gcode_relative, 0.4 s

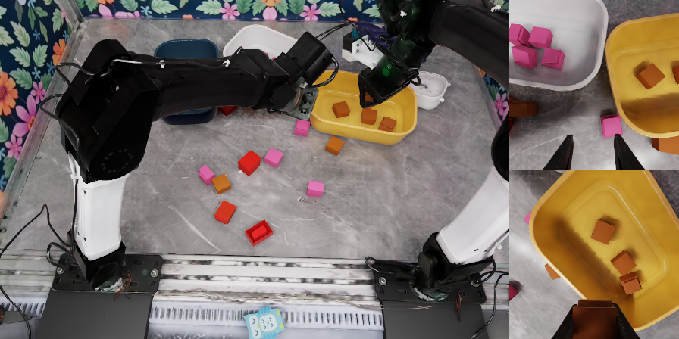R 348 -208 133, 14 11 -98, 61 -79 0, 31. L 362 -51 104, 57 -22 -79, -36 -93 -1, 40. Camera -133 20 693, 48 2 -88, 3 -100 0

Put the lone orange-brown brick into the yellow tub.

T1 G91 G1 X30.3 Y-3.9 Z-4.6 A0.0 B-0.3 C-7.9 S18.6
T2 G91 G1 X-43.6 Y-11.1 Z-9.3 A0.2 B0.0 C2.3 S39.7
